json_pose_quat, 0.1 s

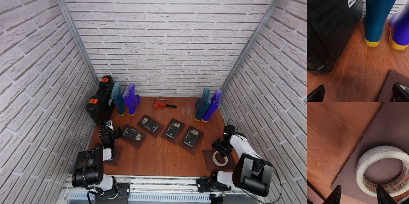R 185 -391 58, 1 0 -100, -87 -49 -1, 51. L 388 349 86, 90 11 -42, 12 -99 1, 94. Camera -78 74 936, 64 -4 -77, -6 -100 1
{"right": {"position": [0.185, -0.391, 0.058], "rotation": [0.002, -0.864, 0.504, -0.003], "gripper": 0.051}, "left": {"position": [0.388, 0.349, 0.086], "rotation": [0.030, -0.841, -0.053, -0.538], "gripper": 0.094}}

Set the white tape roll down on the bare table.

{"right": {"position": [0.185, -0.391, 0.045], "rotation": [0.000, -0.864, 0.504, -0.003], "gripper": 0.050}}
